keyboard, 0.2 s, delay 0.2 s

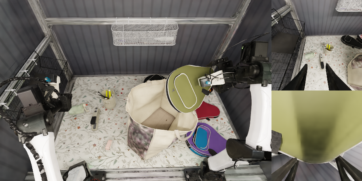R 337 454 468, -25 70 67, -29 -72 64, 90. L -314 506 393, -2 52 86, 100 0 2, 45. Camera 865, 0 77 64, 100 0 0

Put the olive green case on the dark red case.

R> d21 f13 w15 k3 e6 j3 x40
